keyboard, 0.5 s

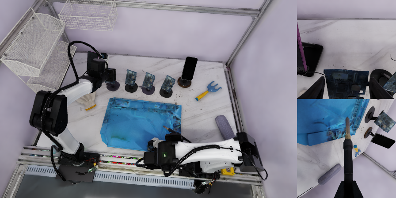R 148 719 228, 28 64 72, -21 -69 69, 11. L -212 751 619, 12 61 78, 99 -3 -12, 62. Camera 889, 2 86 50, 100 -3 0

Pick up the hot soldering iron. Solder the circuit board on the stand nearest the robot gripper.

R> x11 L> f19 s6 k1 x5
